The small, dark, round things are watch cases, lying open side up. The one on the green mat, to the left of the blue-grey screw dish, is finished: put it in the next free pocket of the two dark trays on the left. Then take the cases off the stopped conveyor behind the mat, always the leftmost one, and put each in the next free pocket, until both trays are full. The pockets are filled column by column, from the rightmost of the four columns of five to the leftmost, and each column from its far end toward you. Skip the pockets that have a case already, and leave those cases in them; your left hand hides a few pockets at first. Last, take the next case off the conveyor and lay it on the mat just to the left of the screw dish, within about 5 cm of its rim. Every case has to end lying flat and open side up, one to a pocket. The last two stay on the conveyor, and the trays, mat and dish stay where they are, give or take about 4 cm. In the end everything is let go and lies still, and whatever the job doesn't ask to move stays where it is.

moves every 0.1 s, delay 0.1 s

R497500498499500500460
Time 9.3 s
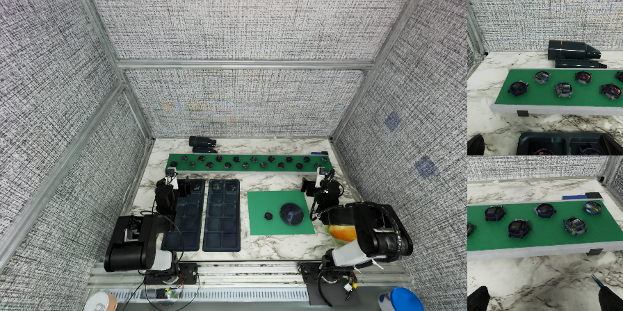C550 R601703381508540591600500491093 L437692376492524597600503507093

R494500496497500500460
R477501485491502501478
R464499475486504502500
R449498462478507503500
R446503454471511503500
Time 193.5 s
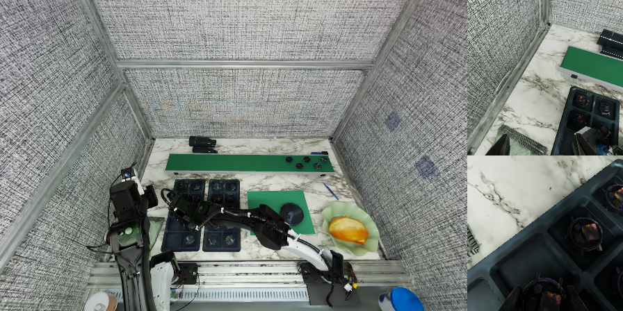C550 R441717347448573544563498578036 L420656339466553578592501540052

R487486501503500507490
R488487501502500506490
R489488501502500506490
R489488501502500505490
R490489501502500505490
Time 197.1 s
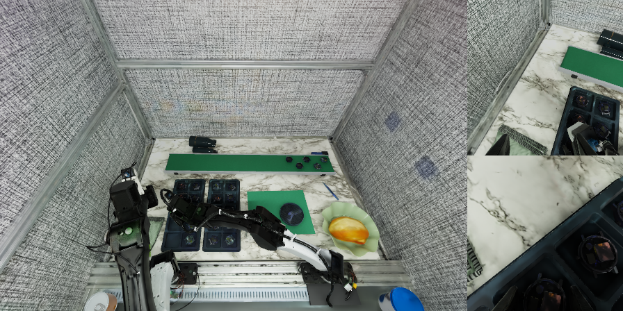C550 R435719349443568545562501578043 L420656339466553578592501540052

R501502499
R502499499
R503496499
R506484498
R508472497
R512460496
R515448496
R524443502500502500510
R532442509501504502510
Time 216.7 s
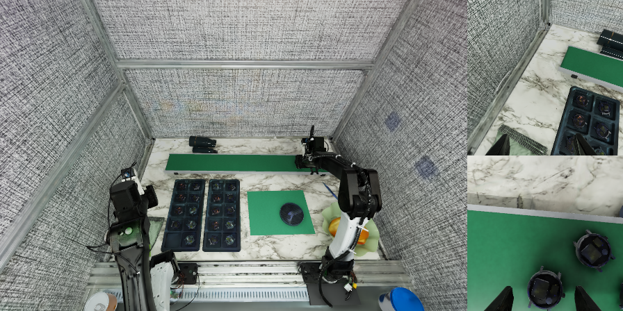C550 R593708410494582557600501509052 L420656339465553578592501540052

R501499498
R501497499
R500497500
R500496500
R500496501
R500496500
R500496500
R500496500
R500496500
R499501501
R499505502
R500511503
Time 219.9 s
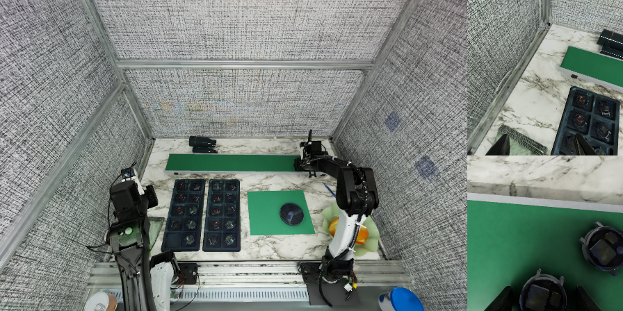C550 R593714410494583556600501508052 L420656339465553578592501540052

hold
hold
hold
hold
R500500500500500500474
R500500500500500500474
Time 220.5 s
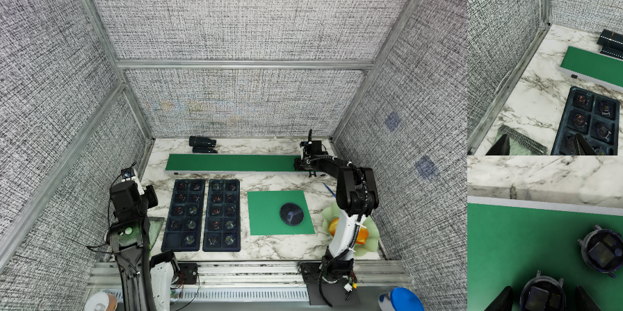C550 R593713411495582557600501508046 L420656339465553578592501540052

R500500500500500500486
R500500499500500500491
R500500499500500500491
R500500499500500500491
R500496499
R500493498
R500481495
R500469493
R498458490500499500490
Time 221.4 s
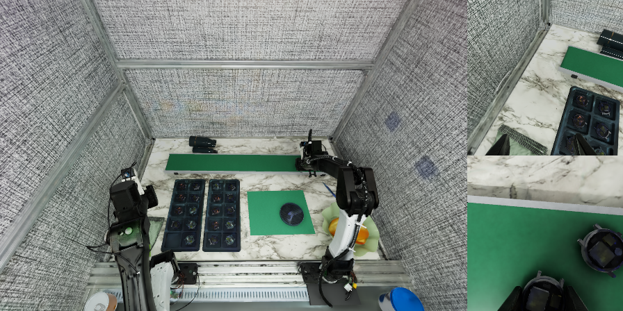C550 R593713410495583556600501508036 L420656339465553578592501540052

R496448488
R482455480502494500490
R468468471500490500490
R445485458498484500490
R430499448496479500490
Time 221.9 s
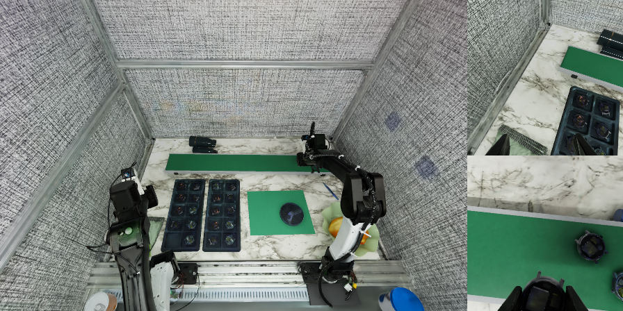C550 R585698406491580559599501514036 L420656339465553578592501540052

R424505442496477500490
R424502444498476500490
R425498446500477501490
R424495449501476501490
R424495450501477501490
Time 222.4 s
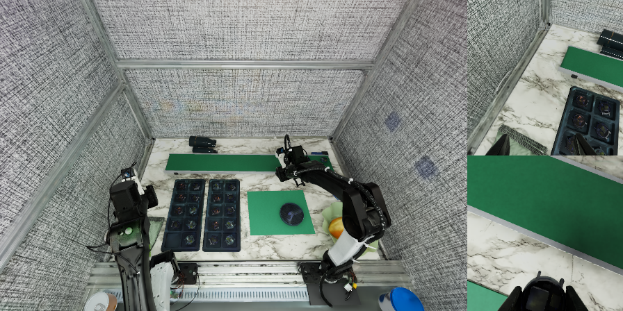C550 R554701384475583550590500544036 L420656339465553578592501540052

R425495451501477502490
R427497450501478502490
R429497449501479502490
R429497450500479501490
R428498451500479501490
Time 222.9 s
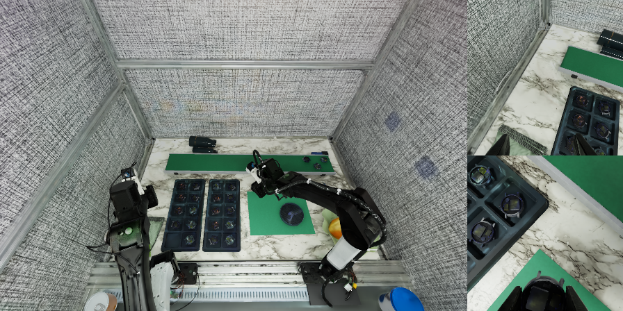C550 R524700366460583540572501570036 L420656339465553578592501540052

R427499455500480501490
R427501455500480500490
R428503454499480500490
R429502454499480499490
R430503453499479499490
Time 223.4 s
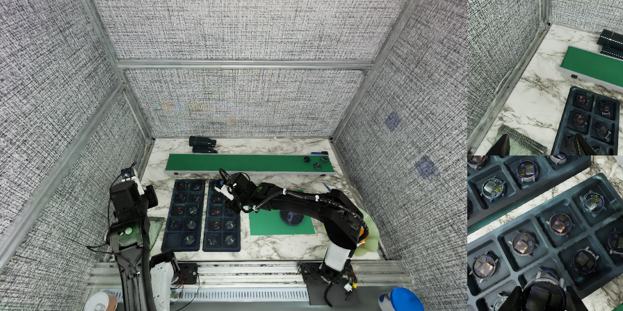C550 R492700347448581527548501588036 L420656339465553578592501540052

R431504451499478498490
R432505450499477497490
R432507449498476496490
R434508448498476496490
R438509447498476495490
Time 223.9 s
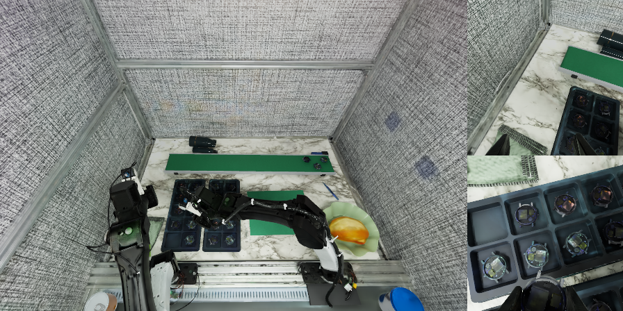C550 R456699328440579512519500598036 L420656339465553578592501540052

R451514453498479495490
R463518460497481494490
R483529474497487493490
R494535484497491493490
R503538491497495493490
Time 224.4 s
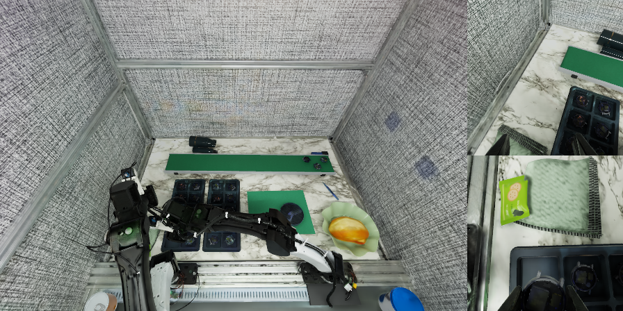C550 R437704315439580500500499600036 L420656339465553578592501540052

R501535494498496495490
R500526495498496497490
R499518496498497498490
R499511496498497499490
R499507496499497500490
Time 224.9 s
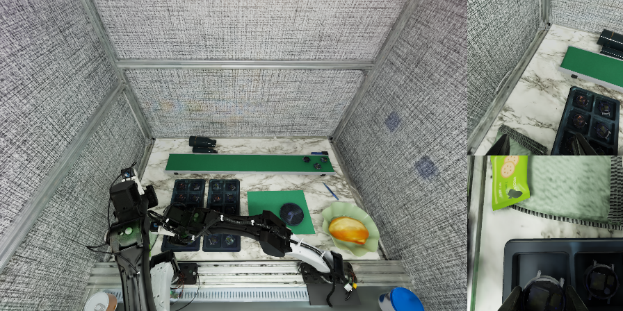C550 R438713315444583499499500600036 L420656339465553578592501540052

R499504495499497500490
R499502496499497500490
R500503496499497500490
R500503496499497500490
R500503496
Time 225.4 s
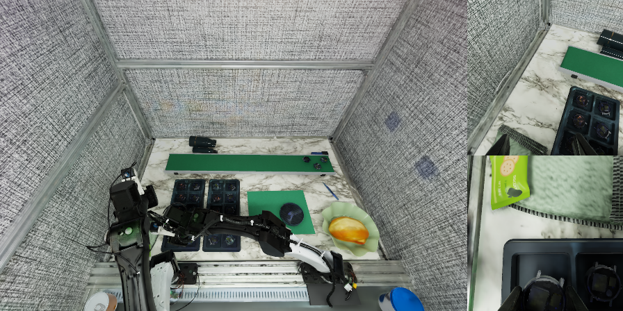C550 R438713315443582499498500600036 L420656339465553578592501540052

R501503497
R501503498
R501504499
R501504499
R501504500
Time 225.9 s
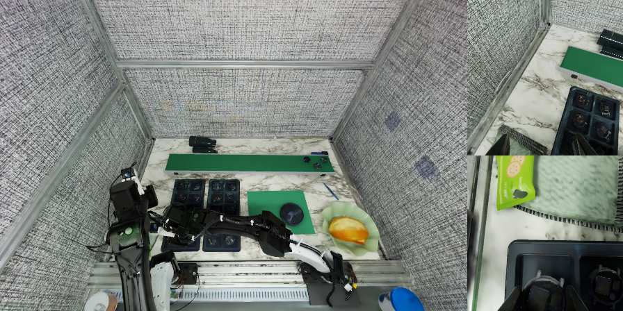C550 R437713314443582497496501600036 L420656339465553578592501540052

R502504500
R502504500
R502503500
hold
hold
hold
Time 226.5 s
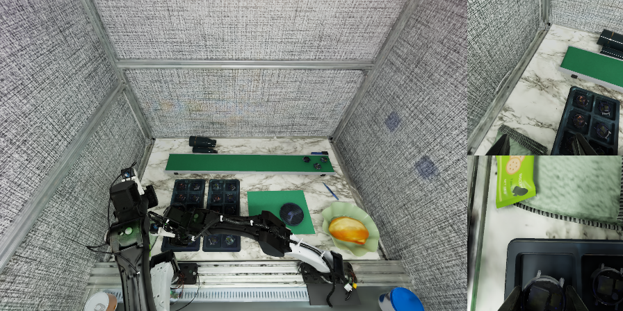C550 R438714314443582497496501600036 L420656339465553578592501540052

R499505500
R498509500
R497514501
R497518501
R497516501
R497512501
R497505501
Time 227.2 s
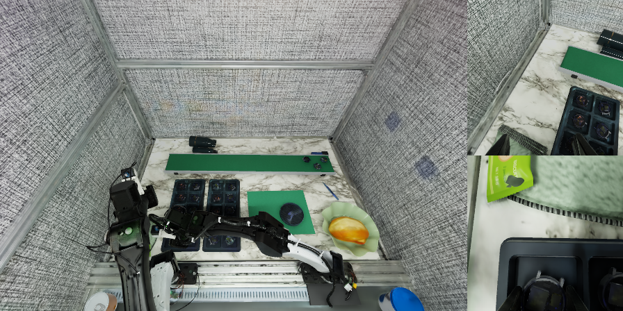C550 R437719314444583497496501600036 L420656339465553578592501540052

R498500501
R498499501
hold
hold
hold
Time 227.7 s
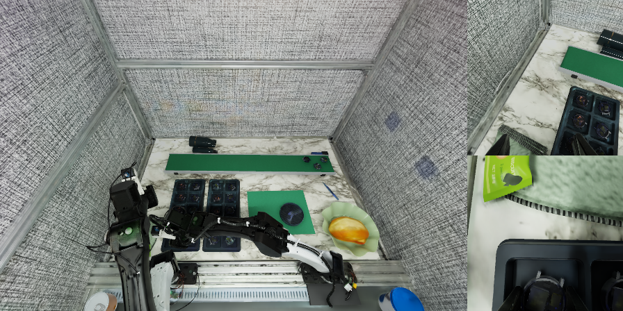C550 R437720314444582497496501600036 L420656339465553578592501540052

R500499500500500500514
R500499500500500500507
hold
hold
hold
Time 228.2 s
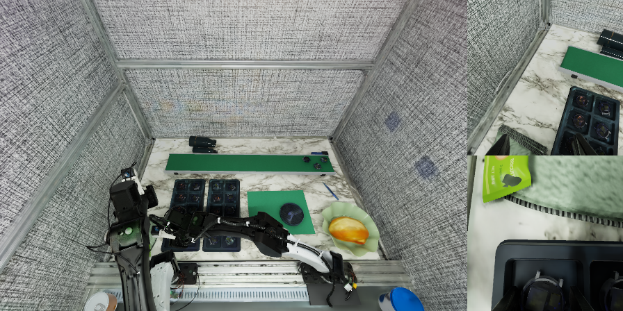C550 R437720314443582497496501600043 L420656339465553578592501540052

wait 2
R501495500
R502492500
R505479499
R508467498
R511455498
R512441499
R522436507500503503510
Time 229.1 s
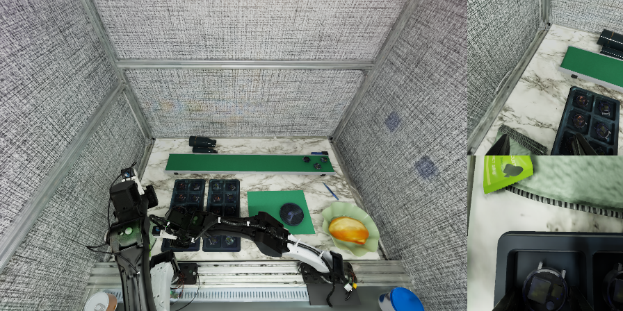C550 R440718314447585496496502600043 L420656339465553578592501540052

R530438514501505503510
R550452529501510502506
R561466542501513501500
R570477551501516501500
R569477555502517502500
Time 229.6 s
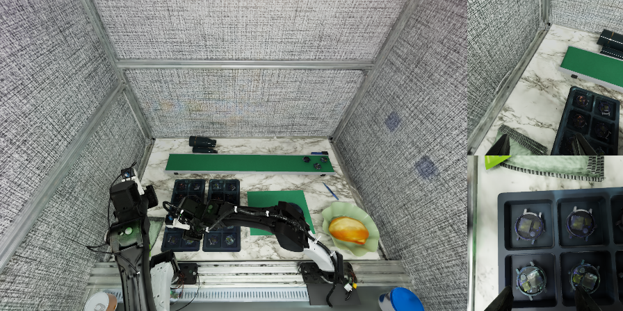C550 R461708323450587500507503600052 L420656339465553578592501540052

R567474554503517504500
R566472552504516504500
R566473552504516504500
R567476551504516503500
R570480550503515502500
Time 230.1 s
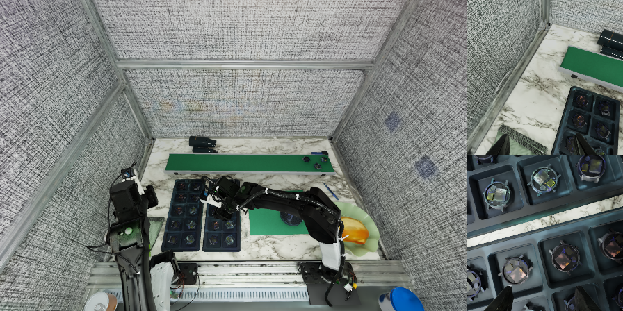C550 R487705342453588511528504596052 L420656339465553578592501540052

R571482548503514501500
R571483546502513501500
R572483545502512500500
R573485542501512499500
R574487540500511498500
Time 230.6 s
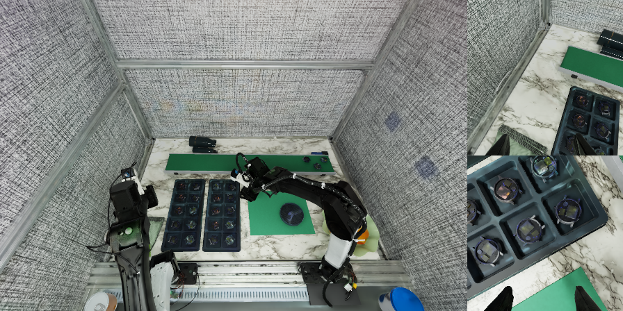C550 R517703365458588523550502586052 L420656339465553578592501540052

R575489537499511498500
R575489536499511498500
R573487537499511498500
R571485540499511499500
R569489542498510499500
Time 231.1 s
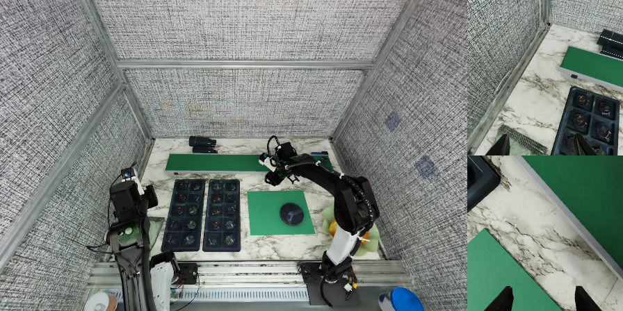C550 R552700386467589532570501572052 L420656339465553578592501540052

R570496540496510498500
R571499537495511498500
R570498536495511498500
R570496536495511499500
R570496536495511499500
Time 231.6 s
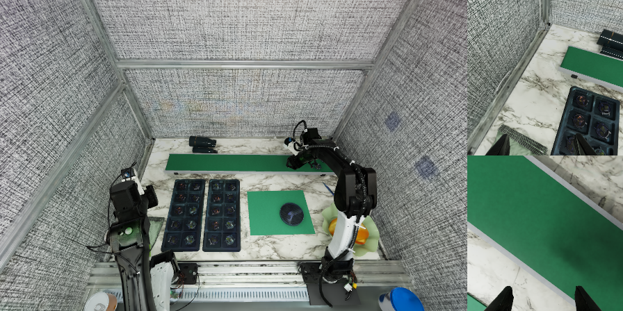C550 R583699407475590536583500556052 L420656339465553578592501540052

R562499531494510499500
R554502524493509500500
R535510512493506500500
R520517503493503500500
R507522496493501500500
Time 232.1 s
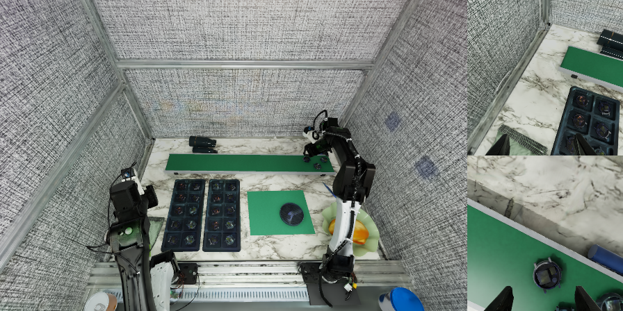C550 R604700421481590539590500544052 L420656339465553578592501540052

R500522497495500500500
R500515499
R500509499
R500506499
R500506498
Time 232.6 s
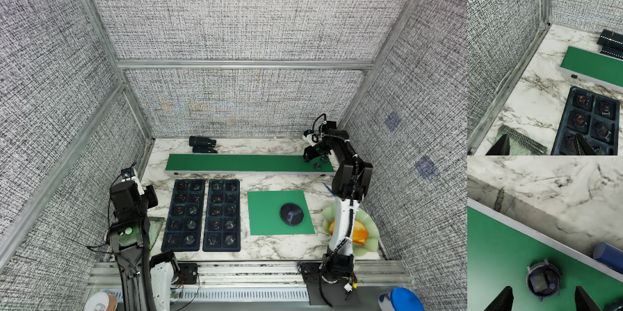C550 R605706421481592535590502544052 L420656339465553578592501540052

R500505497
R500505497
R500505497
R500505497
R500504497
R500503497
R500501497
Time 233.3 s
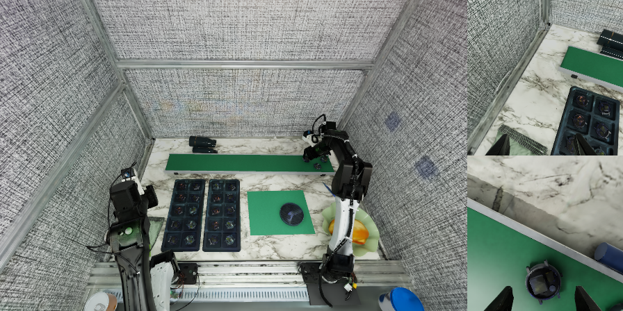C550 R605707421481592535590502544052 L420656339465553578592501540052

R500500498
hold
hold
hold
hold
hold
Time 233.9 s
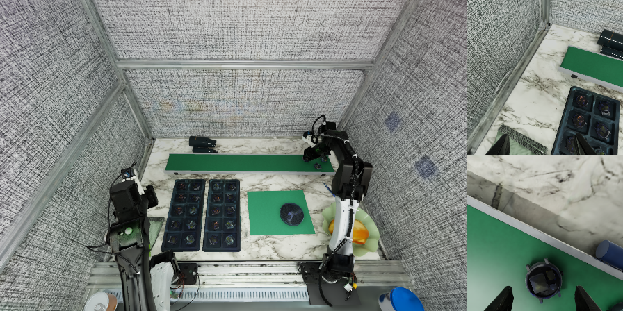C550 R605707421481592534590502544052 L420656339465553578592501540052

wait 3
R499503502
R499508502
R499513503
R499519503
R499517505
R500515506
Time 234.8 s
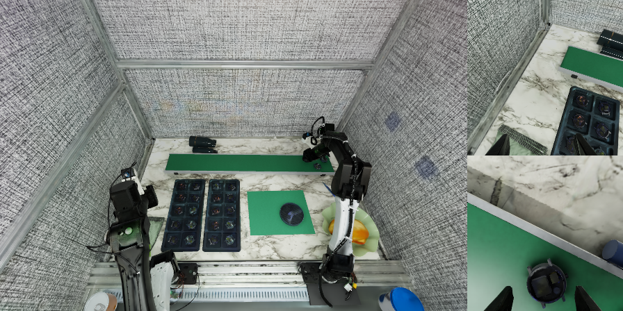C550 R605711420481593532590503544052 L420656339465553578592501540052

R500509506
R500505505
R500503504
R501503503
R500503503
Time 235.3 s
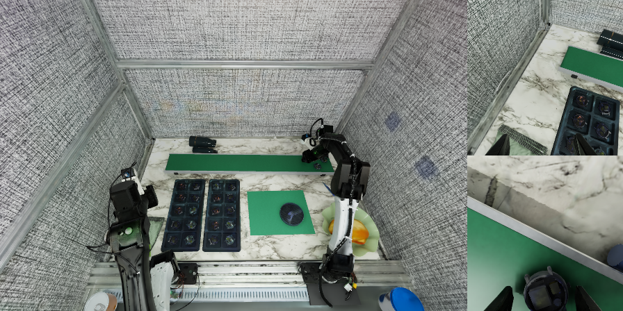C550 R605713421481592533590503544052 L420656339465553578592501540052

R500503502
R501503502
R500502501
hold
hold
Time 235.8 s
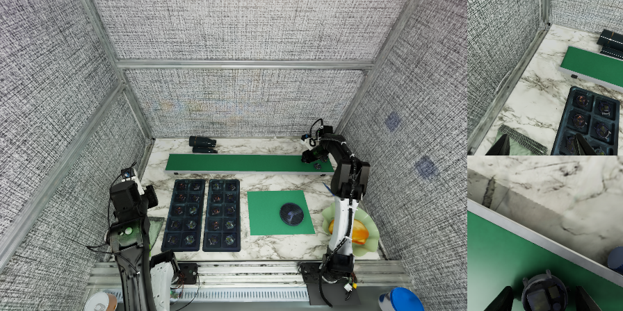C550 R605714421481592534590502544052 L420656339465553578592501540052

hold
R500500500500500500474
R500500500500500500474
R500500500500500500486
R500500499500500500491
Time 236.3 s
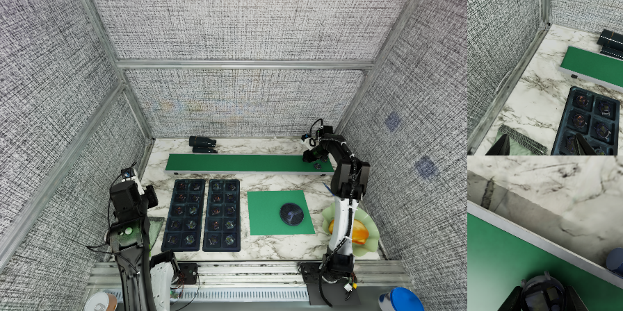C550 R605714421481592534590502544036 L420656339465553578592501540052

R500500499500500500491
R500499500500500500491
R500496499
R500492498
R499480495
R499468493
R498457488
R496446485501499500490
R486446476503495500490
R476449467505491500490
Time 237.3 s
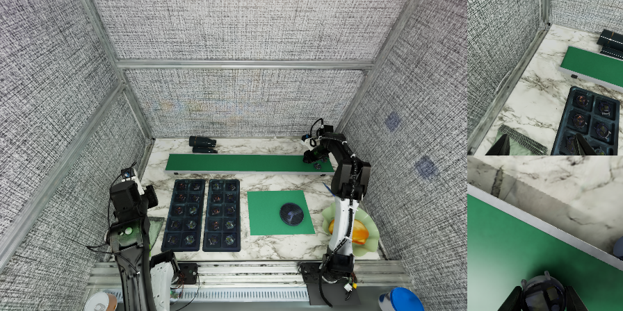C550 R604709417481593530590504544036 L420656339465553578592501540052

R461462449505486500490
R451475440505482500490
R445482438506479501490
R444482441508478502490
R444482444510478503490
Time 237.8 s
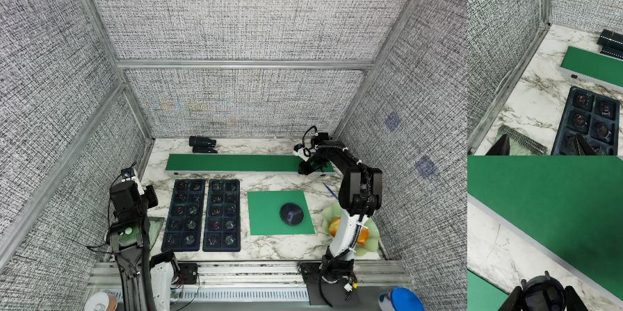C550 R588705392477595522580506559036 L420656339465553578592501540052

R444482443510478503490
R443484442509478503490
R443486441508478504490
R444488440507479504490
R445490439505480504490
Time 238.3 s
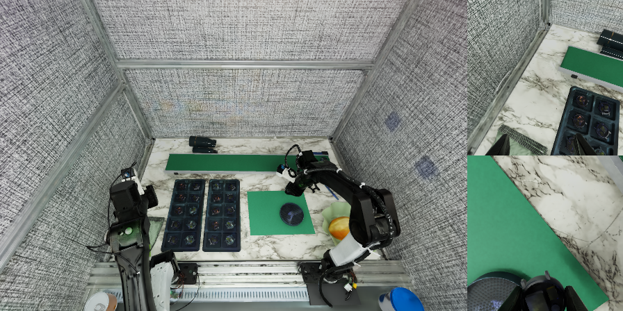C550 R564705361470594517557504582036 L420656339465553578592501540052

R453493448505484504490
R461496458504488504490
R477505477503494504490
R488512491503498503490
R495515502504501503490
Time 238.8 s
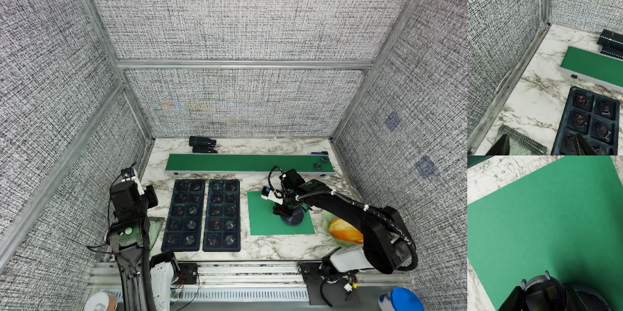C550 R550708343466593510539504592036 L420656339465553578592501540052

R496516506504501503490
R496511508504501503490
R496505508504501502490
R496498508504501502490
R496495507504501502490
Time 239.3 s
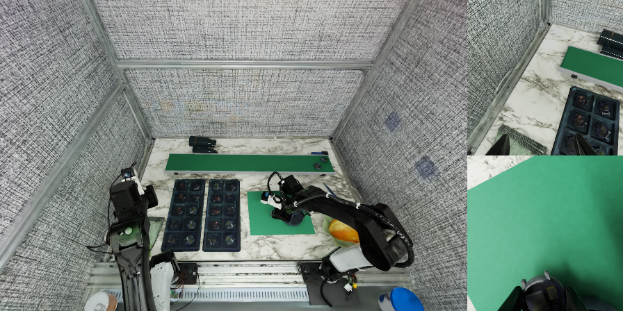C550 R549715342465593512540503591036 L420656339465553578592501540052

R497495505503500502490
R498496504
R499496503
R499496502
R499496502
